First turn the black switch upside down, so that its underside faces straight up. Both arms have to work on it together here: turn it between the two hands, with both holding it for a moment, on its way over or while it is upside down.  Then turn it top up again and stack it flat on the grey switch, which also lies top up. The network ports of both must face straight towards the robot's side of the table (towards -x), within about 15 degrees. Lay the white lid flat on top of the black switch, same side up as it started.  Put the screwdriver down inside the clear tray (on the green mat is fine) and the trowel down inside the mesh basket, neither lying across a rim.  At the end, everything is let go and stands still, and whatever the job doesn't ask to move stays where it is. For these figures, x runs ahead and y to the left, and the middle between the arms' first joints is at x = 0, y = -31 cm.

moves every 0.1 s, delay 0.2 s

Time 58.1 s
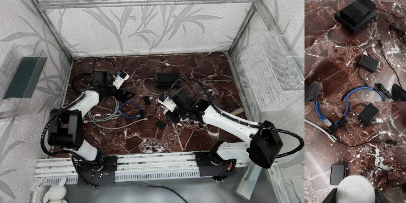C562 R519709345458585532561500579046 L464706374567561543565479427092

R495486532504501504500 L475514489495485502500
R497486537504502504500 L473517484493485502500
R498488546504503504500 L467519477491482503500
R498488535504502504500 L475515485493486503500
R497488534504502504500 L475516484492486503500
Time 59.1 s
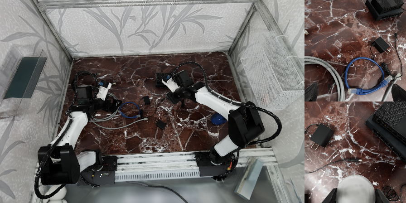C562 R523711373464585539574500567046 L445704360547565559587476457092

R500490546504504503500 L467522473488483502500
R500490535504503503500 L476520480490487502500
R501490535504503503500 L476521479489487502500
R501489538503504503500 L473523476488486502500
R502490547503506502500 L467522472488483502500
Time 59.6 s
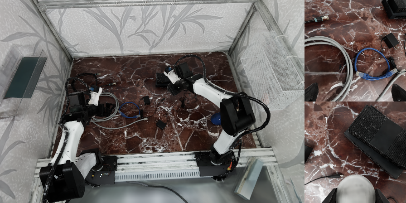C562 R526712386467584542579500562046 L437704353537568563593475472092

R504492545503506502500 L465522469488482502500
R506494538502506501500 L465524467487482501500
R505494530501505501500 L469526469486483500500
R503493522501504501500 L470527468486484500495
R502493515501503501500 L470527467486485500495
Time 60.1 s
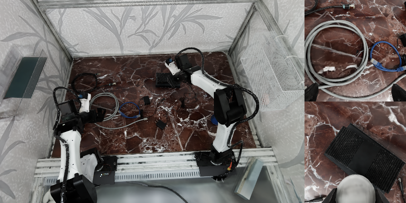C562 R526712402469583547583500556046 L423705342520573566597475498092

R501493510 L471526469487486501493
R500492507 L471526468487486500490
R500492506 L471525467487487500492
R501492505 L473525468488487499500
R501492505 L475524468488488499493
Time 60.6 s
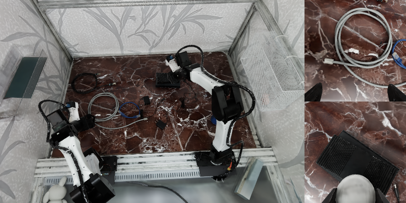C562 R526713405469582548584500554046 L410708331503578563594477524079

R500492505 L475523468489488498495
R500493504 L476522470489489498500
R500497501 L476522471489489498493
L478521474490491497495
L478519475491491498500
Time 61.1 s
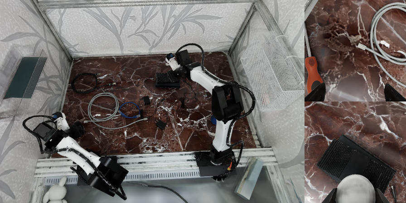C562 R526710406469582549584500554046 L398711320489583555587481546071

L483517480492493498500
L487514483493495498495
L488513486494496498495
L488512487494496498500
L489511489495497498500
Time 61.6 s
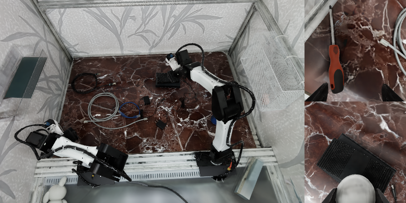C562 R526711406469582548584500554046 L391714312483586549580483558064

L489509490495497499500
L489509491495497499500
L490508493496498500500
L489507493496498500500
L488507493496497500500
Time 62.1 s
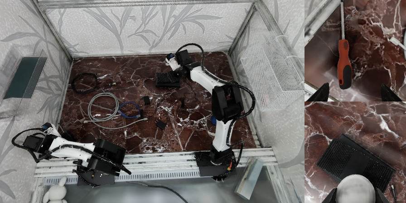C562 R526711406469582548584500554046 L389716309481587545577484562064

L490507494497498499500
L492506495497499499500
L493505497
L494505498
L494506498
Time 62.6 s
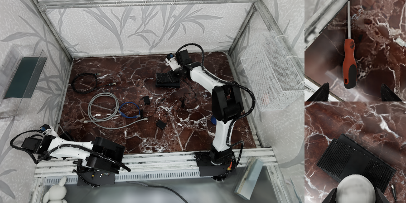C562 R526711406469582548584500554046 L388716308480588544575485564064

L495506498
L496505498
L497502498
L498501499
hold
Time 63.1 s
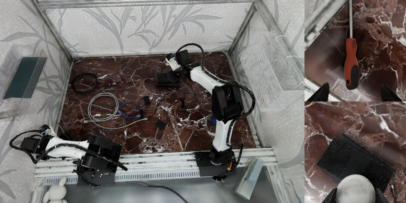C562 R526711406469582548584500554046 L387718307482589542575485564064

hold
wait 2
R498503503
R497505505
R492511511
R489513515
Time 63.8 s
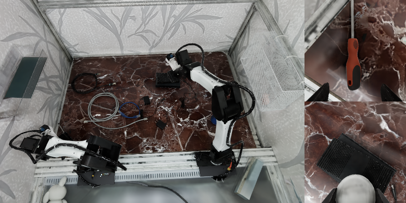C562 R526712406470583548584500554046 L386718307482589542575485564064

R489507515
R490503514
R490500514503500501500
R489499514504500501500
R490499511503500501500
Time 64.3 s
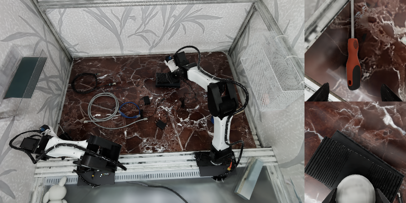C562 R525719409471584546585500553046 L386718307482589542575485564064

R491501506
R491500505
R491501504503499501500
R492502503503498501500
R493504502
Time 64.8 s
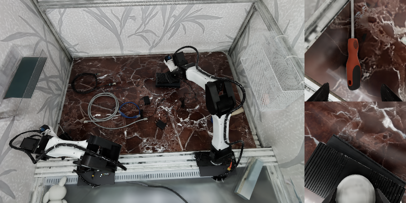C562 R525721411471583547586500552046 L386718307482589542575485564064

R494507500
R494508498
R495507497
R495505497
R495504497
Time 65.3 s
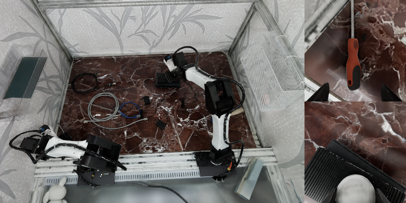C562 R524721413471582549586500552046 L386718307482589542575485564064

R495504497
R495504497
R495503497
R497502498
hold
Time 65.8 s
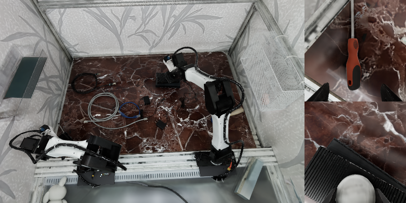C562 R523722412470582549585500552046 L386718307482589542575485564064

hold
hold
R500501499499500500528
R500501499499500500528
R500501499499500500517
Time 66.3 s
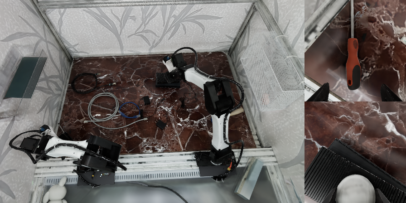C562 R523722412470582549585500553057 L386718307482589542575485564064

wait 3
R501500498
R501499498
R501493497
R502488496
R504480492498499499500
R507473488
R511467480496497497500
R514462474496496496500
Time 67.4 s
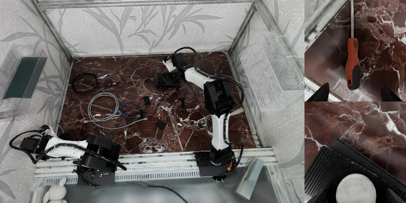C562 R523722411471583547585500553073 L386718307482589542575485564064

R510463467495494494495
R504468462493492493495
R496481459492491492490
R488491457491490491490
R487494462492491492490
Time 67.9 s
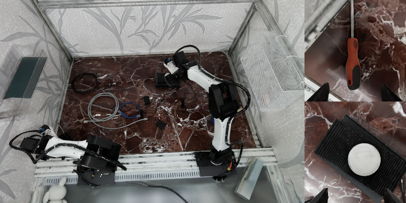C562 R526717398475591534580500559066 L386718307482589542575485564064

R491498465493492491490
R497500469494494491490
R499502473495495492490
R501502477495496493490
R504504480496497493490
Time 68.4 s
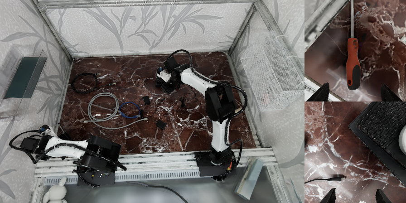C562 R519721384480596520572501569047 L386718307482589542575485564064

R506504483496497494490
R506505485497498494490
R506505486497498494490
R506504488497498495490
R506505489497498495490
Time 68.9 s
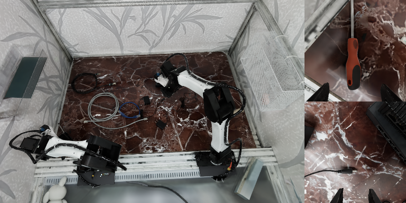C562 R518723379484598514569501572028 L386718307482589542575485564064

R506504490498498495490
R506506490497498495490
R506507489497498495492
R506505491497499496494
R507504493498500496495
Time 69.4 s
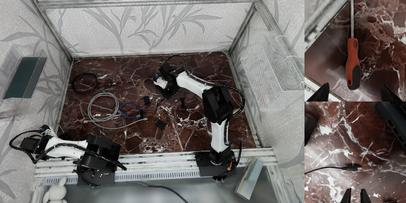C562 R518724376485598512568501574009 L386718307482589542575485564064

R507503494499500496495
R506502495499500496500
R506502495499500497500
R506501497499500497500
R506501497499500497505
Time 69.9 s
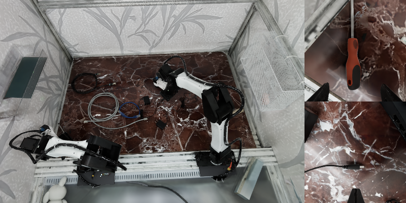C562 R518725375486598511567501574000 L386718307482589542575485564064

R504500498
R503500499
hold
hold
hold
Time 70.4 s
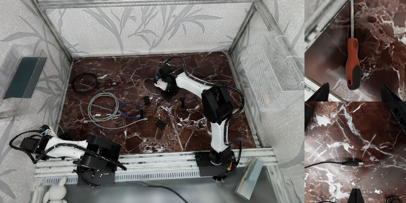C562 R520726374489599510567500574000 L386718307482589542575485564064

hold
R499500500
R499502500
R498508500
R497515500
R496521500
R494525502
R493522504
R492518506502501502500
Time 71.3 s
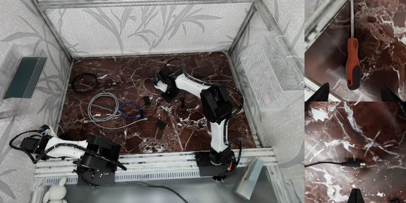C562 R520731373490599508567500574000 L386718307482589542575485564064

R492510508503501502500
R492506508503501502500
R490504509
R489503510
R486501513
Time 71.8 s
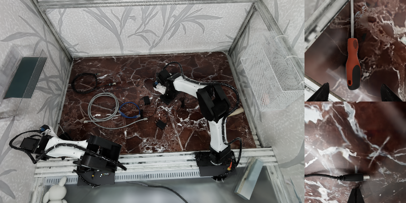C562 R519735374490599509566500575000 L386718307482589542575485564064

R483499515
R483500515
R484500514
R487499511
R490498508
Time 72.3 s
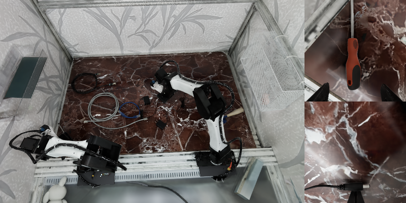C562 R514736378489599510566499575000 L386718307482589542575485564064

R494493504
R497488502
R500478501
R502470500
R505460497502503502500
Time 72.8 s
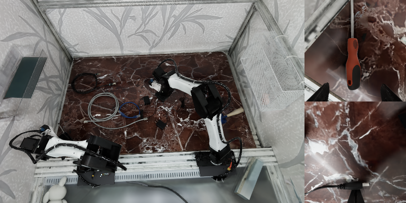C562 R513735378490599509566500575000 L386718307482589542575485564064

R509451496503504502500
R515450495505510503500
R521456493505514502500
R528470490505521501500
R535483488504525500500
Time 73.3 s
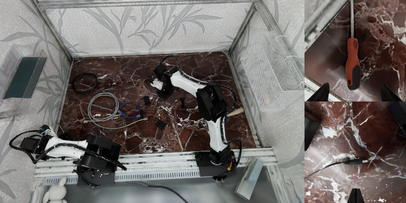C562 R516723375490599511569499573000 L386718307482589542575485564064

R537489489505529500500
R534489493508530501500
R531486497510531502500
R531485498511531502500
R532486499511532502500
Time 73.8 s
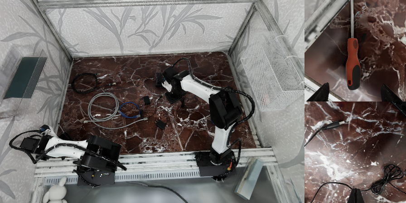C562 R530721367498599513587495550000 L386718307482589542575485564064

R533487498511532501500
R533488497510532501500
R533489497510532501500
R534489497510532501500
R535489496510532500500
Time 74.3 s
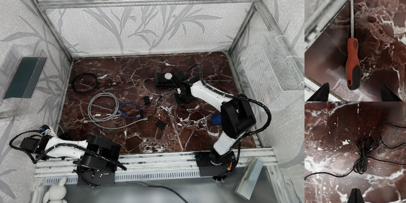C562 R543720363505598519598491516000 L386718307482589542575485564064

R535489495511532500500
R535490494510532500500
R536491493510532499500
R537491493509532499500
R538494490509531498514
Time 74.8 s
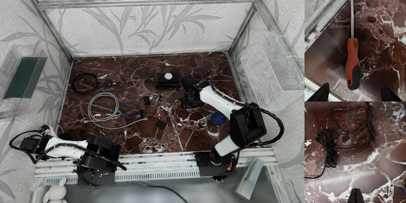C562 R556718359514596523598490480000 L386718307482589542575485564064

R539495489508531498507
R539497488508531498510
R539498488508531498505
R538500488508531498516
R538501488508531497511
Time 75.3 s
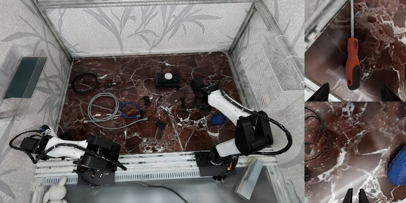C562 R570718354524595522584491447013 L386718307482589542575485564064

R538502488508531497516
R537502488508530497511
R527499494508522497506
R524498497508520497511
R522498498508518497511
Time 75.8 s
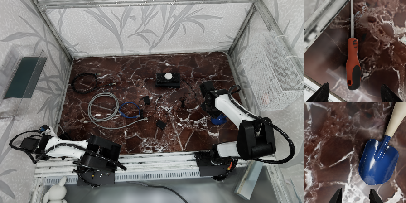C562 R583721348532594515561492421035 L386718307482589542575485564064

R523499497507518497506
R520498497507515497500
R517497499507513497507
R515496500506511497507
R515496500506511497500
